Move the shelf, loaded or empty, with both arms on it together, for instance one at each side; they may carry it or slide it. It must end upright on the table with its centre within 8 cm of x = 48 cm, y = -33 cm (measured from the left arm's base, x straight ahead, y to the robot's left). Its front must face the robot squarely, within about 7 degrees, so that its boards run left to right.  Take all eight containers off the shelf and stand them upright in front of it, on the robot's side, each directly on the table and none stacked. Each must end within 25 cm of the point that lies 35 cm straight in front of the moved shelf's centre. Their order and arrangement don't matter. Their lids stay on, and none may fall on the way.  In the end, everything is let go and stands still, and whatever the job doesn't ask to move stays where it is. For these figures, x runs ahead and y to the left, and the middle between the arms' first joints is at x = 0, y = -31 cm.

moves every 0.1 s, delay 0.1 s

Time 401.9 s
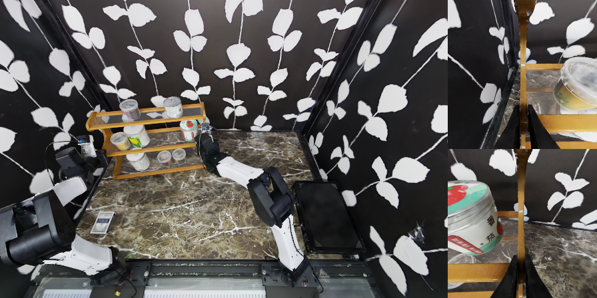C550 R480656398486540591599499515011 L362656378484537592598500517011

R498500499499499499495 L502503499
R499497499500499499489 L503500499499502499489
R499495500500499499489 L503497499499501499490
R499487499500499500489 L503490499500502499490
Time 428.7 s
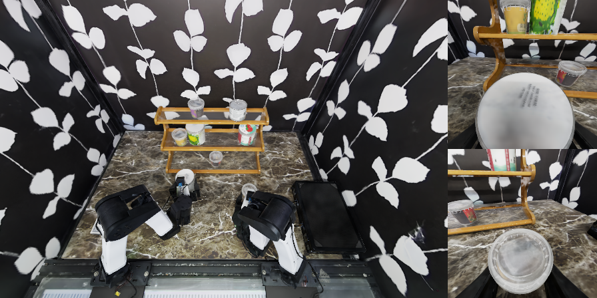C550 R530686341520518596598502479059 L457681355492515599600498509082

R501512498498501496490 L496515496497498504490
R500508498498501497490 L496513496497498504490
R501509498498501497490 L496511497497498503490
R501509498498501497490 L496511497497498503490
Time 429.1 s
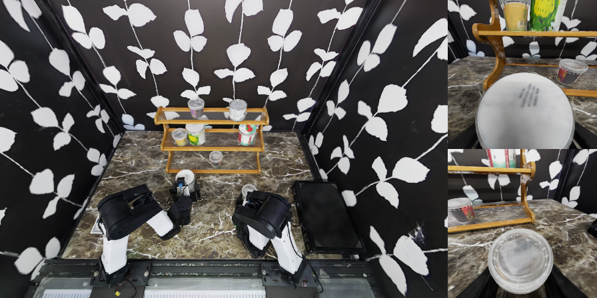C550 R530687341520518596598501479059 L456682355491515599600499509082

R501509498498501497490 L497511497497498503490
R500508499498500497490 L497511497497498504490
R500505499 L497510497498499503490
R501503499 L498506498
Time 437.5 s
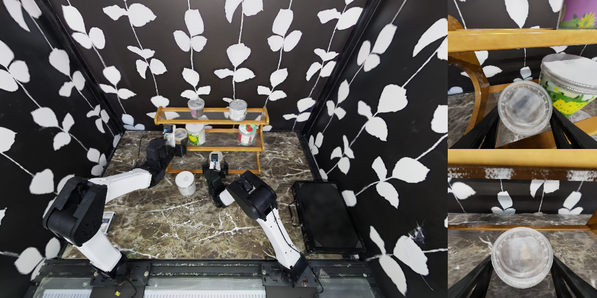C550 R490684387500517599600500500083 L448649394520519596598499479071

R501505506499500499500 L502513508496500501500
R501506504 L501514505496500501500
R501507502 L501516502496500501500
R500505500 L500515501496500501500
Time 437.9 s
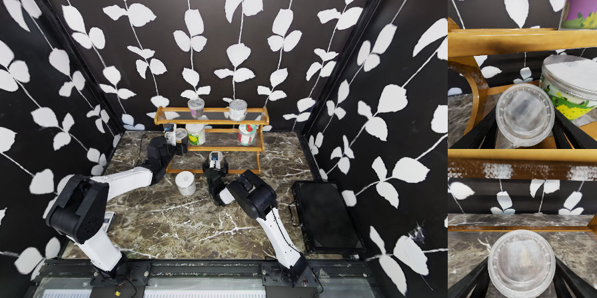C550 R491684389500517599600499500083 L449649396520519596598499479071

R500503500 L500515501496500501500
R500503500 L500515501496500501500
R500503500 L500513501496500501500
R500502500 L500509500497500501500
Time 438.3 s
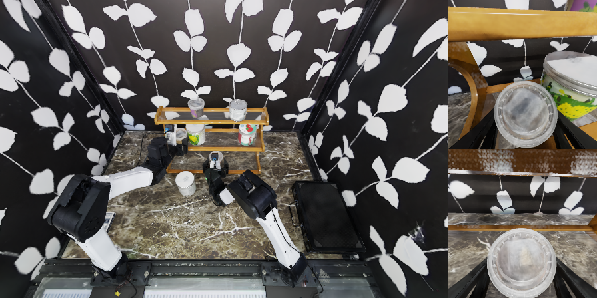C550 R491685389500517599600499500083 L449651396520522596598500479071

R500502500 L500504500
hold
hold
hold
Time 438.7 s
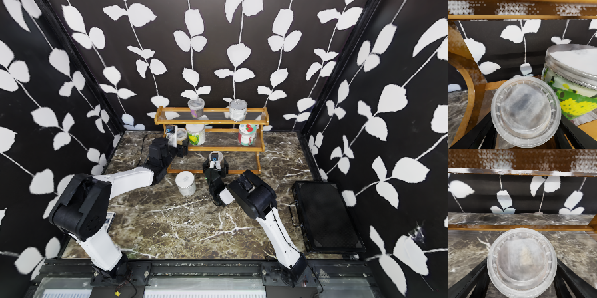C550 R491685389500517599600499500083 L449653396520523595598500479071

hold
hold
hold
hold
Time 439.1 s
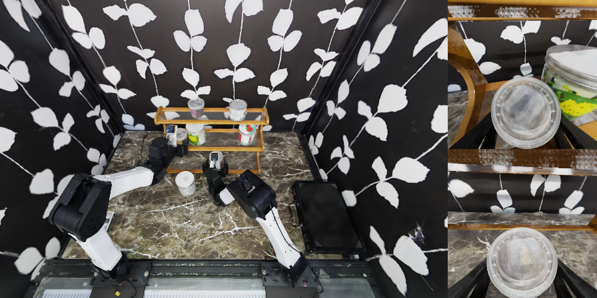C550 R491685389500518598600499500083 L449652396520523595598500479071

hold
R500500501500500500460 L500500500500500500472
R500500500500500500460 L500500500500500500472
R500500500500500500479 L500500500500500500485
R501500500500500500485 L500500500500500500486
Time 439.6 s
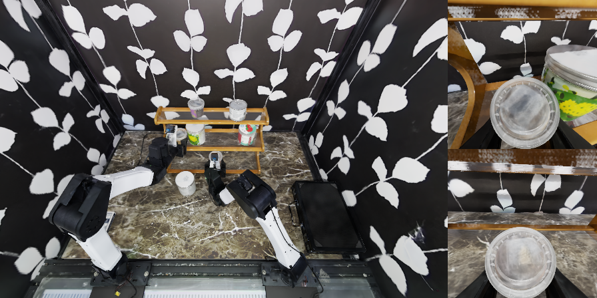C550 R490685389500518598600499500058 L449652396520523595598500479058

R501500500500500500485 L500500500500500500486
R501500500500500500485 L500500500500500500486
R501494499499500499490 L500495499
R501489499 L500491498498500500490
R501482498 L500483498499500500490
R501475498500500500490 L500475497501500500490
R501476498 L499476496
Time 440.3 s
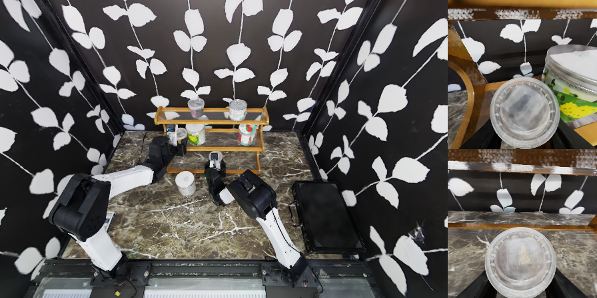C550 R491685389500519598600498500058 L449652396520526595598500479058

R500477498 L499477496503500499490
R500480498 L499478496504500498490
R500482498 L500478497504500498490
R500481499502500502490 L500477497505500498490
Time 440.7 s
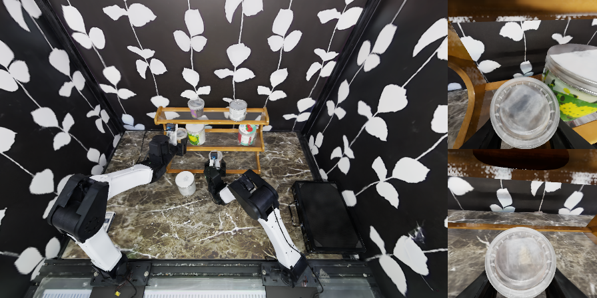C550 R491684389500520598600496500058 L449652396520528594598501479058

R500480499503500502490 L500477497505500498490
R500482499503500502490 L500478498505500498490
R500488499 L500485499504500499490
R500495499 L501494500
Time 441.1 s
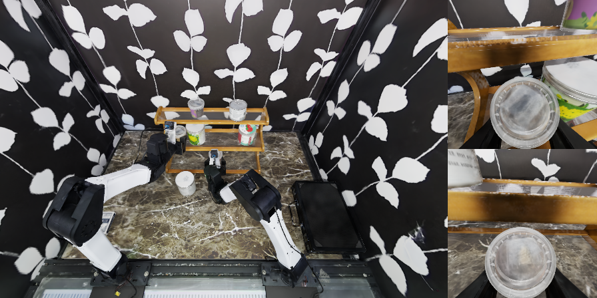C550 R491679389500518598600498500058 L449646395520524595598500479058

hold
hold
hold
hold
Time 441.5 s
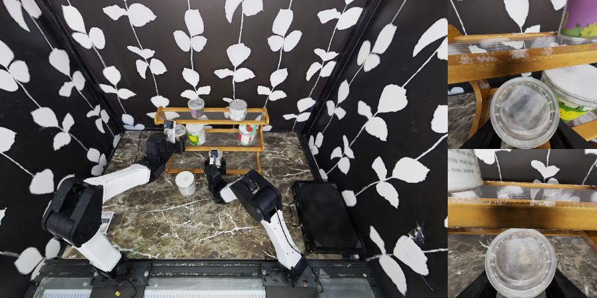C550 R491679389500518598600498500058 L449646396520523595598500479058

L500502500
L500503500
L499504500
L499504500
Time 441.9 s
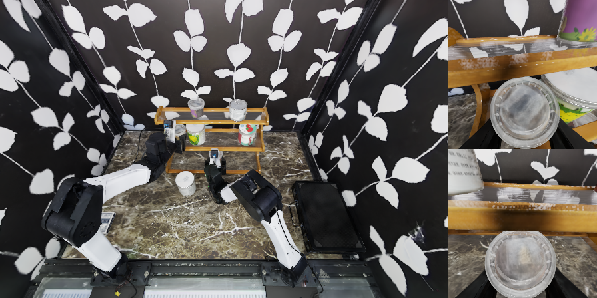C550 R491679389500518598600498500058 L449645396520522595598500479058

L500504500
L500505499
R501500497 L498504494
R502499494500501500490 L496503489498499500490
R502497488 L496503474497499501490
R501492484 L495498461497498500490
R498489486 L495495465498498500490
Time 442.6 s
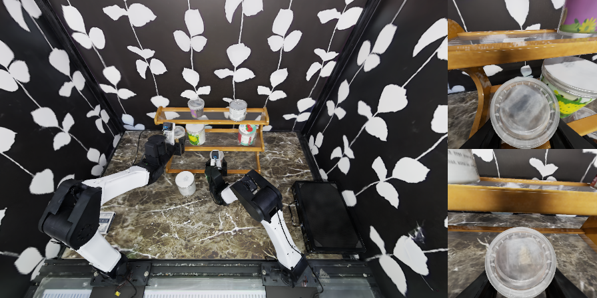C550 R492680387501519598600496499058 L448647392520524595598500480058

R496488484502500503490 L501499464498498500490
R497490483 L503508462496497500490
R499493481500500502490 L504517456493497501490
R500491479500499502490 L505515454494496500490
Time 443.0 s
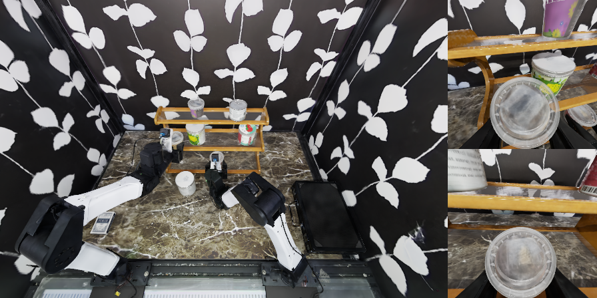C550 R492678382501519598600496500058 L449645380520524595598501479058

R501489478500498503490 L504513456496496499490
R502489478499498503490 L504516455497495499490
R500491485500498503490 L500515469497495500490
R500494484500498503490 L500515469497495500490
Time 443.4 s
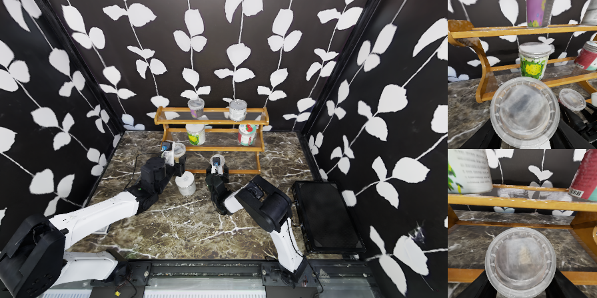C550 R494675374498519598600497502058 L453648364520526594598501479058

R502498482500498502490 L500514467498494500490
R504498477499497502490 L502517458498494500490
R501495483500497503490 L500514468498495499490
R501495485501499504490 L498513470498494499490
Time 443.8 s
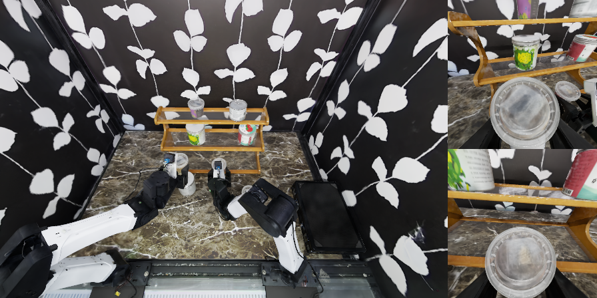C550 R496675368497521598600496504058 L457650353520525595598501479058

R501500485501500504490 L498514467499494499490
R504506480 L501517459499495499490
R503505484 L499515468498495500490
R502506487500503503490 L498516473499494498490
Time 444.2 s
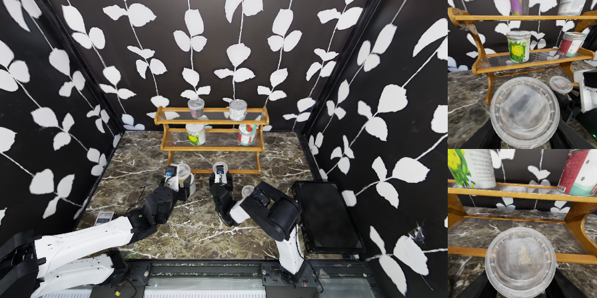C550 R497677364496521598600496505058 L460653343521525595598500479058

R501508488500505504490 L500520472500495497490
R501513487499506503490 L501525468500496497490
R501518488498505502490 L502530473500497496490
R501521491498504501490 L500533481501495495490
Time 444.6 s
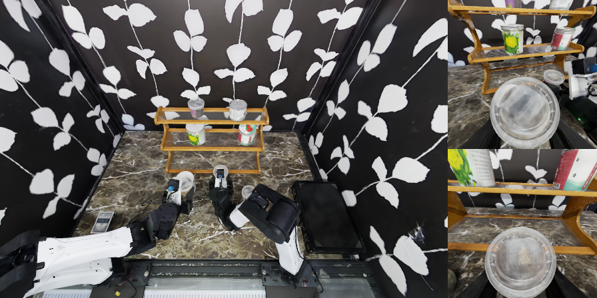C550 R497677360498520598600499502058 L463658332523524594597498477058

R502525493497503499490 L500538485501495495490
R501525494497502499490 L500540485501496496490
R500522496498501499490 L499537487501496495490
R500520497 L499535488501496495490
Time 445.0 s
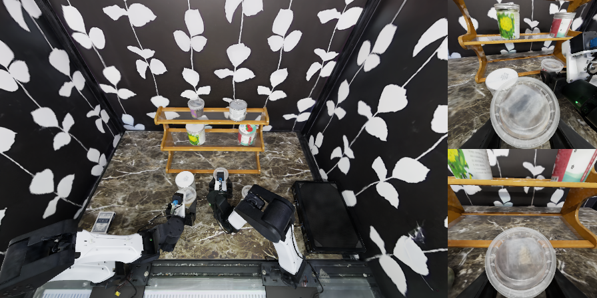C550 R497680359500520598600500500058 L465673327522525594597499477058

R500517497 L497523492501496495490
R499517497 L496520494501497496490
R500518497 L495518496501497497490
R500520497 L494524495
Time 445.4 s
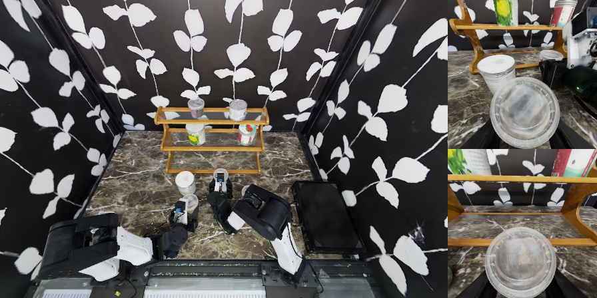C550 R497682359500520598600500500058 L466681325522524594597496478058

R500519497497500498490 L493520495500498501490
R499517497498500498490 L493515496500498501490
R499517497 L493512498
R499518497 L492515498499498502490
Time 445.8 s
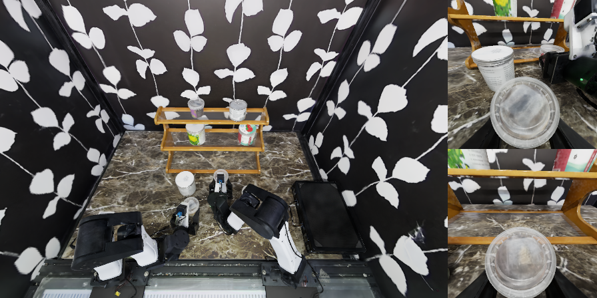C550 R497684359500520598600500500058 L466686324523524594597497477058

R500518497497501498490 L491516498499498504490
R499516497 L491513498499498503490
R499515497 L491513497499498504490
R499517497497500498490 L490514497499498505490
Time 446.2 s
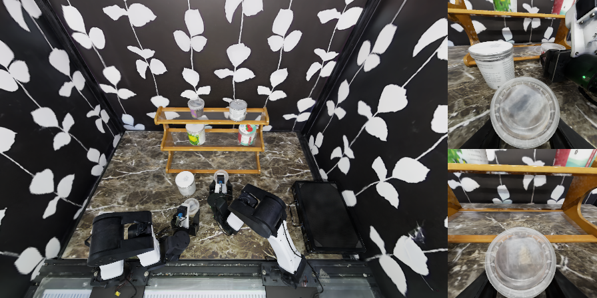C550 R498685359501520598600500499058 L466689324523524594597497477058

R499518497497500498490 L490516497498498506490
R499517497497500498490 L490513497498498505490
R499515498 L491510498499498504490
R499513498 L491509498499498504490
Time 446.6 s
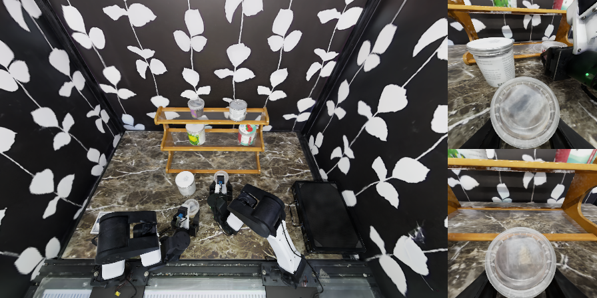C550 R498686359501521598600499499058 L466690324522525594597498478058

R498513498 L491509498499498504490
R498513498 L491508498499498504490
R498511498 L491508498499498504490
R498506499 L491508498499498504490
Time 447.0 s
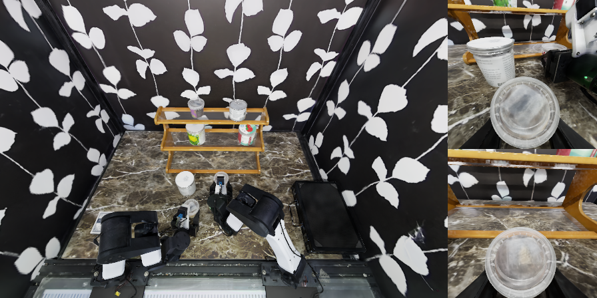C550 R498689358501523597600498500058 L465691324522525594598499478058

R499502500 L493506498499498504490
L495506498499499503490
L496506498499500503490
R501502500 L497506498498500503490
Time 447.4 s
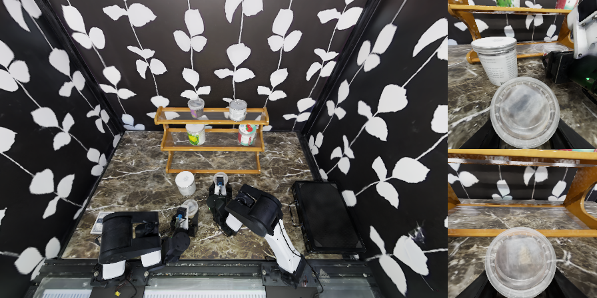C550 R497689358501523597600499500058 L464691324520525595598498480058

L497506499498500504490
L497506499498501504490
L498505499499501504490
L498505499499501503490
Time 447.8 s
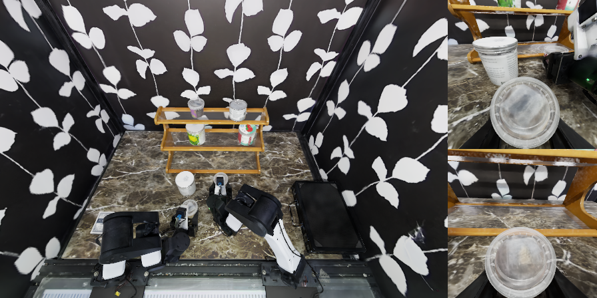C550 R497689358501523597600498499058 L464691324520525595598498480058

L498505499499501503490
L499505499499501503490
L499504499499501503490
L500504499499501503490
L499504499499501503490
L500504499
L499504499
L500504499
L499504499
L500504499
L500503499
L500503499
R500500500500500500536 L499504499499501502537
R500500500500500500536 L499504499499501502537
R500500500500500500524 L502499500500500499524
L508491503502500495500
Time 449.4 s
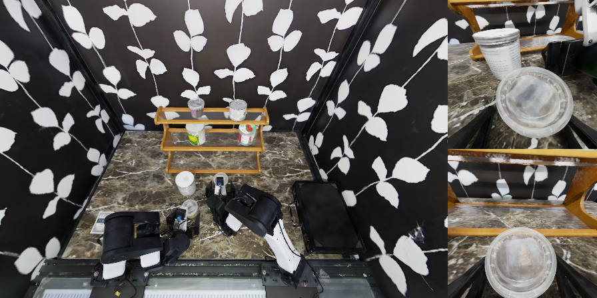C550 R497689358501523597600498499092 L462694323518528594598504480092

L508492503502500496500
L507493502502500496500
R501499496 L501494497501499498500
R502498492500501500500 L494496492500497499500
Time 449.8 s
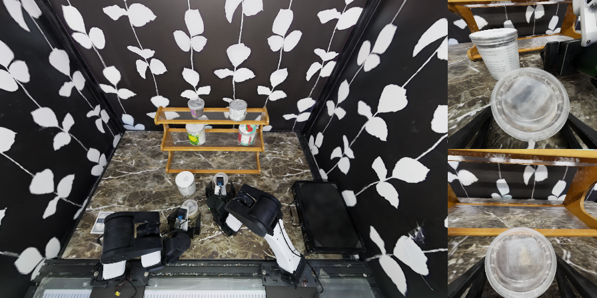C550 R497689358501523597600498499092 L463694323519529594598504479092

R502496482 L488493480500496502500
R503493473500501499500 L480489472501495505500
R503482474500500498500 L482471473502494504500
R502467481501499499500 L484455479504492502500
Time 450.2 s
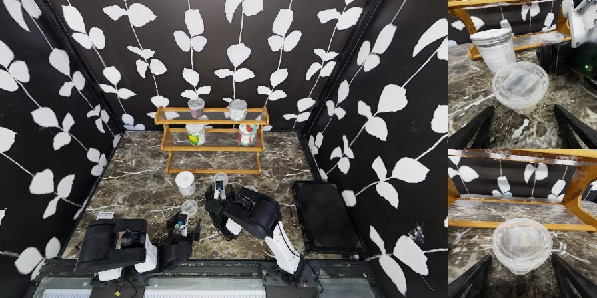C550 R497690351501524597600494501092 L463691314521531593597508475093

R502451494502499501500 L494446498504492498500
R503446500502498500500 L502445514504494497500
R507455505501497499500 L501460528503496499500
R511467508499497497500 L502468536503498500500
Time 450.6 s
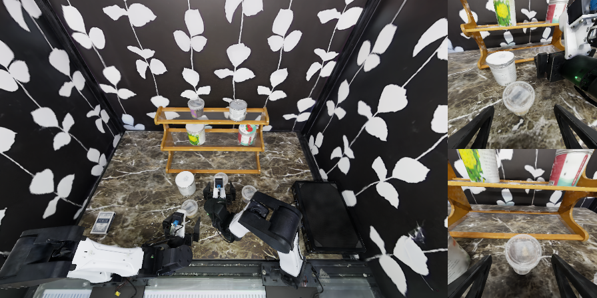C550 R496673350499519598600499502092 L464674316518528594598504480093

R513476511498496497500 L508471538503501498500
R511486509498496497500 L513472528503503495500
R513485511499496498500 L516468529504503492500
R517484514499496498500 L515467534504502492500
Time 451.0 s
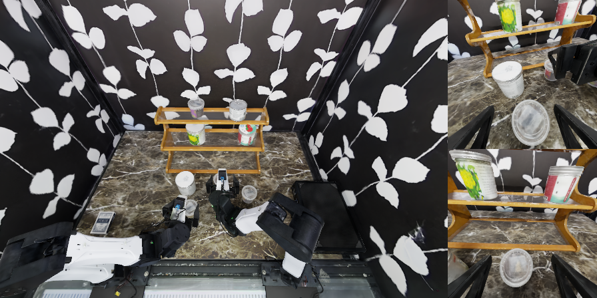C550 R500667354499520598600498502092 L463672325516530594598509481093

R522480517499497499500 L512465541504500491500
R524477518500497500500 L512464543504500492500
R522478517500496500500 L513465542504501493500
R521480517500495499500 L512466543504501493500
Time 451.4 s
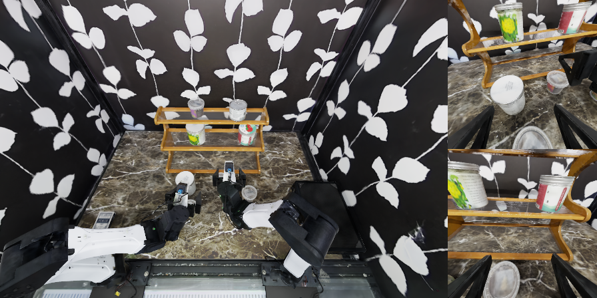C550 R507662360500520598600497501092 L464666337515530594598507482093

R520479517500495499500 L511466543505500493500
R519476517501495500500 L509467542505500494500
R518473518501496501500 L508466542506499494500
R511476513502496502500 L507471531505499495500
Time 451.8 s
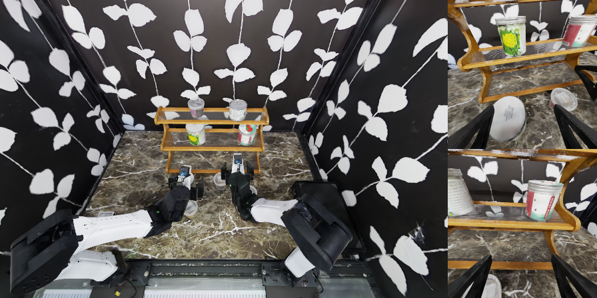C550 R517658367500522598600496500092 L466658351514529595599505484093

R511475513503496502500 L506470531507497494500
R514476514503496501500 L504469534509495495500
R519472518504498501500 L502465541511492494500
R514472514505498502500 L501466534511493493500
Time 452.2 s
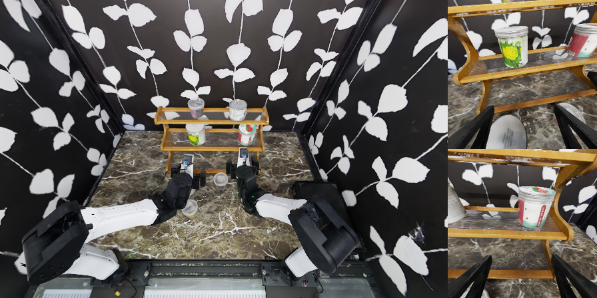C550 R523654372501521598600497500092 L468655361510527596599507487093

R509473512505497502500 L501465532512493492500
R507477510505497502500 L500466529512492493500
R508477511505498502500 L499467530513492493500
R508478510505498502500 L497468527512491493500
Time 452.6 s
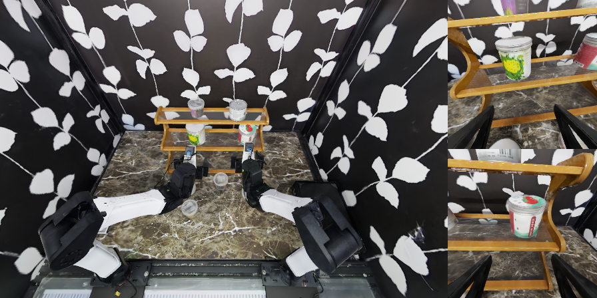C550 R526651375501519598600498499092 L469651370507522597599507492093

R504481508504498501500 L496470521511492493500
R502484508503498501500 L496472518510494493500
R500486508503498501500 L496475516509495493500
R501489508502498501500 L496478516509495493500
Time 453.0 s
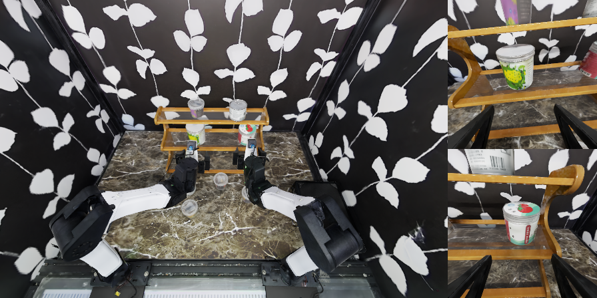C550 R527648377502517598600499499092 L469649374504519598600507495093

R501493508 L498479516508496493500
R501495507 L498478515508496493500
R500495507 L498477515508496493500
R500494508 L498478514508497493500
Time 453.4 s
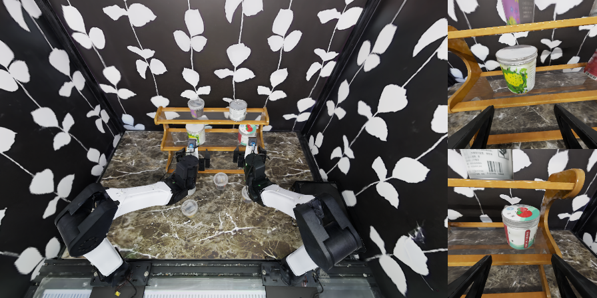C550 R528647379502517599600499498092 L469649377502519598600507497093

R500493506 L498479511507497493500
R501493505 L498480509507498493500
R500494503 L499479507507498493500
R500494502 L499480507507498493500
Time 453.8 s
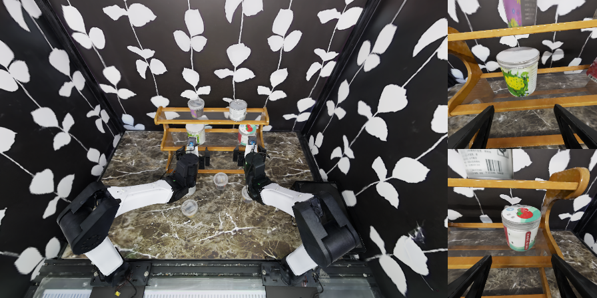C550 R528647380501517599600499499092 L469649378501518598600507498093

R500493502 L499480507507498493500
R500493502 L499480507507498493500
R500494502 L499482505506498493500
R500494501 L499487503505499495500
R500496500 L500493501503499497500
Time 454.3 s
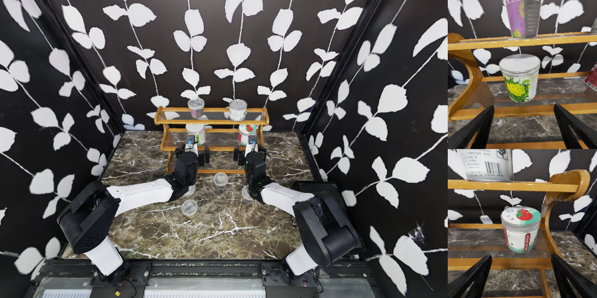C550 R528647381501517599600499500092 L469645380501514599600504499093

R500497500 L499497501
R500497500
R501497500
R501497499
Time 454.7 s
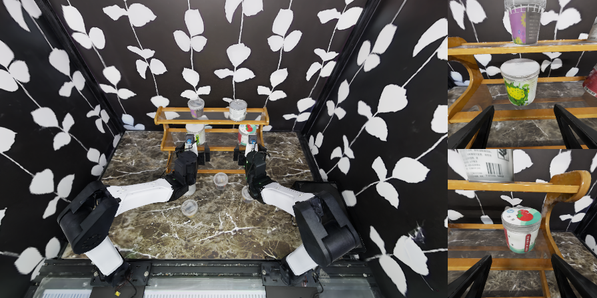C550 R528647381500516599600499500092 L469644380501512599600502499093

R501498499
R500498499
R500498499
R500498499
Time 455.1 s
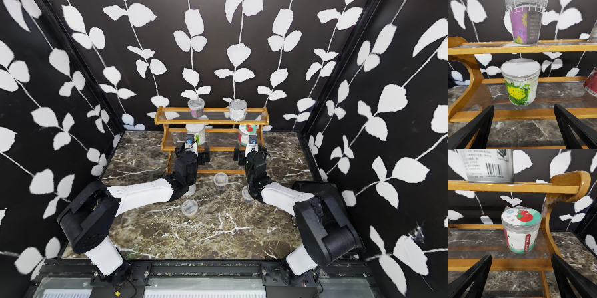C550 R528646381500516599600499500092 L468644380500512599600501499093

R500498499
R500498499
hold
hold
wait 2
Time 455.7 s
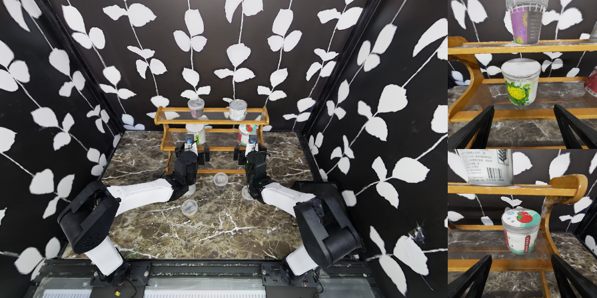C550 R528646381500516599600499500092 L468644380500512599600501500093

R499501503 L501501503
R499501507 L501502507
R499501516 L500503516500501500500
R499502524 L500505523
R499508529 L500504528
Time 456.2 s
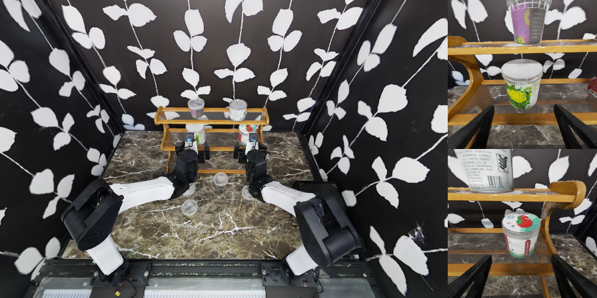C550 R528643383500514599600500500092 L468644383499512599600501501093

R499514529497500498500 L503503529499503500500
R499515527497500498500 L505501527499504501500
R499513525497500498500 L506501523499504501500
R499512520497499499500 L506503517499504501500
